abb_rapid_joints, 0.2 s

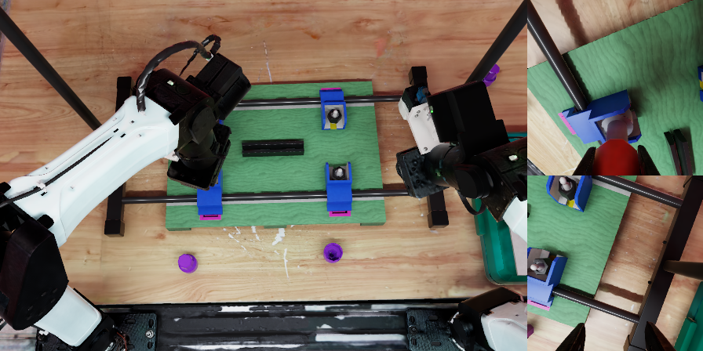R joints 21 67 52 -53 0 0, 248 -215 133, 36 13 -92, 34 -94 0, 49. L joints -37 101 78 -68 -1 -107, 256 116 96, 0 0 -100, 94 -34 0, 30. Camera -7 3 846, 32 3 -95, -1 -100 -3
T_ROB_R: MoveAbsJ [20.9,67.0,52.4,-52.8,0.0,0.0], vmax, fine, tool0;
T_ROB_R: g_MoveTo 49.5;
T_ROB_L: MoveAbsJ [-37.2,100.6,78.2,-67.5,-0.5,-106.8], vmax, fine, tool0;
T_ROB_L: g_MoveTo 29.7;

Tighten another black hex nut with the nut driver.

T_ROB_L: MoveAbsJ [-37.3,100.2,77.2,-67.0,-0.8,-77.8], vmax, fine, tool0;
T_ROB_L: g_MoveTo 18.1;
